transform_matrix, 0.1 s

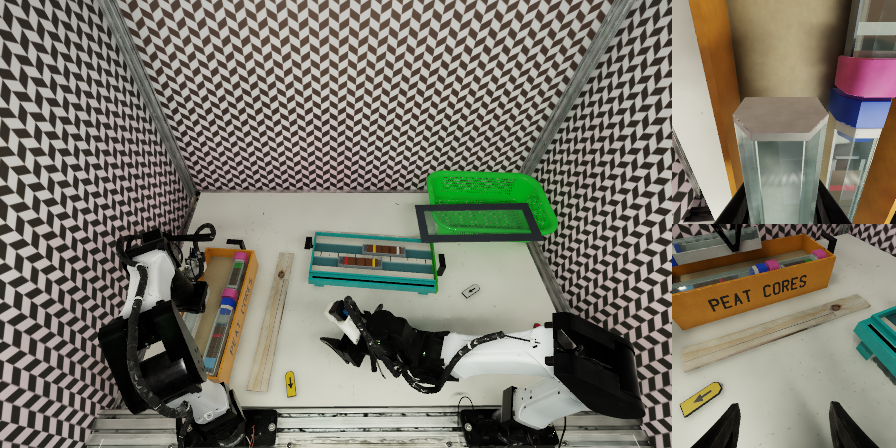R 177 82 136, 45 77 -46, 87 -49 2, 56. L 242 422 108, 5 0 -100, -8 -100 0, 37. Camera -129 80 883, 63 -1 -77, -1 -100 1
right matrix: 0.208 0.870 0.446 0.177 0.411 -0.492 0.767 0.082 0.887 0.024 -0.460 0.136; gripper: 0.056
left matrix: 0.996 -0.080 0.051 0.242 -0.080 -0.997 -0.001 0.422 0.051 -0.003 -0.999 0.108; gripper: 0.037

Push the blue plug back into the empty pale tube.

right matrix: 0.208 0.870 0.446 0.177 0.412 -0.492 0.767 0.082 0.887 0.024 -0.461 0.135
left matrix: 0.996 -0.079 0.041 0.241 -0.080 -0.997 0.005 0.422 0.040 -0.008 -0.999 0.102; gripper: 0.025
